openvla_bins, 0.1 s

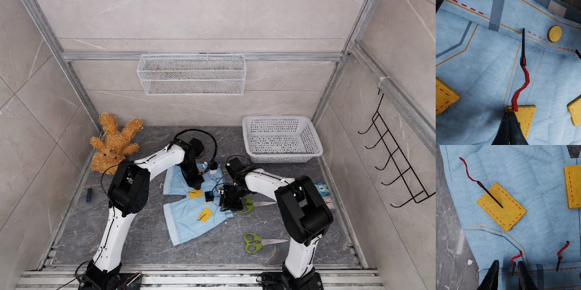R 19 252 895, -47 64 61, -18 -75 64, 23. L -89 185 965, 22 74 64, 43 51 -74, 0. Camera 883, 1 -65 -76

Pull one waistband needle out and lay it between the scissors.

128 128 128 128 128 128 61 128 128 128 128 128 128 0
